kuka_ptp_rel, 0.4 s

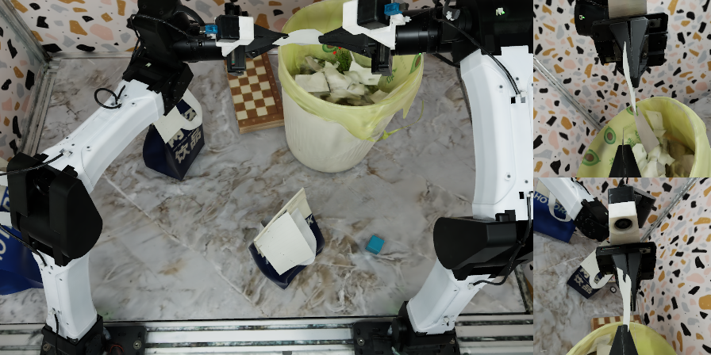R joints 3 108 130 -71 -67 -78, 389 -132 423, 22 93 -30, 87 -4 49, 0. L joints -26 122 109 23 66 25, 426 -73 387, -5 -100 8, -82 0 -57, 0. Camera -21 -40 843, 42 0 -91, -2 -100 -1

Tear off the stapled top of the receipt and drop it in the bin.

R: PTP_REL {A1 -0.22, A2 0.37, A3 0.41, A4 -0.49, A5 0.19, A6 -0.39}
R: GRIP(0.0)
L: PTP_REL {A1 0.21, A2 0.04, A3 0.42, A4 -0.58, A5 -0.04, A6 0.28}
L: GRIP(0.0)
